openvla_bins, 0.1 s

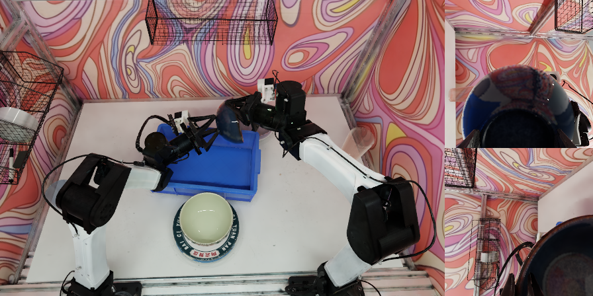R 22 -122 753, -82 -33 47, 27 50 82, 9. L -24 -69 810, 84 -53 13, -20 -52 -83, 63. Camera 848, 0 -56 -83

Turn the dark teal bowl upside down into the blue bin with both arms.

128 128 128 128 128 128 0 128 128 128 128 128 128 62
